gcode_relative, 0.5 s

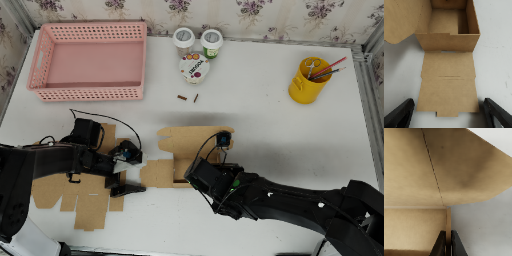R 252 -79 38, 63 -1 -78, 0 -100 1, 5. L 248 133 13, 1 -79 -61, -100 -2 0, 87. Camera -24 -2 842, 44 0 -90, -1 -100 0

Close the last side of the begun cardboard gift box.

T1 G91 G1 X0.0 Y0.0 Z0.0 A0.0 B0.1 C0.2 S0.4
T2 G91 G1 X-0.6 Y-1.2 Z0.0 A-0.2 B0.0 C-0.2 S72.9
